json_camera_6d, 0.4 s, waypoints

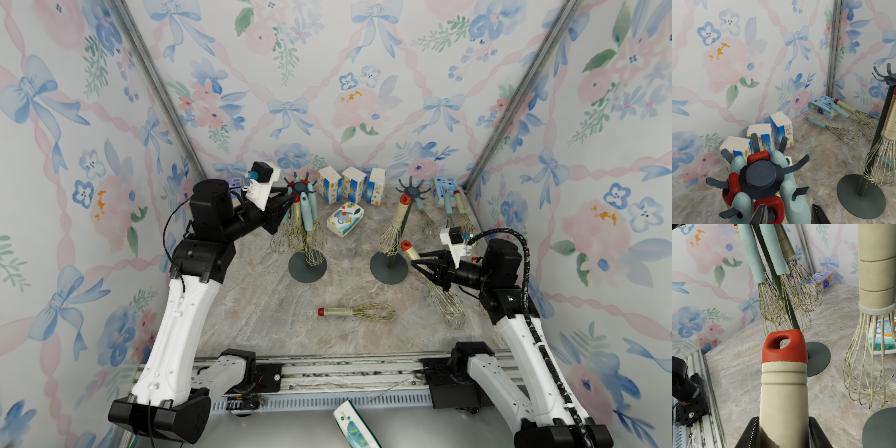R 211 94 718, -89 -23 38, 45 -43 79, 26. L -111 -66 641, 63 -47 62, 75 56 -35, 26. Camera 913, 3 -60 -80
{"right": {"position": [0.211, 0.094, 0.718], "rotation": [0.019, -0.875, -0.483, 0.447, -0.425, 0.787], "gripper": 0.026}, "left": {"position": [-0.111, -0.066, 0.641], "rotation": [0.180, -0.683, -0.708, 0.753, 0.558, -0.347], "gripper": 0.026}}

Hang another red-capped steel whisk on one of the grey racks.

{"right": {"position": [0.168, 0.055, 0.692], "rotation": [0.063, -0.843, -0.534, 0.457, -0.452, 0.766], "gripper": 0.000}, "left": {"position": [-0.109, -0.061, 0.647], "rotation": [0.194, -0.697, -0.690, 0.735, 0.569, -0.369], "gripper": 0.026}}
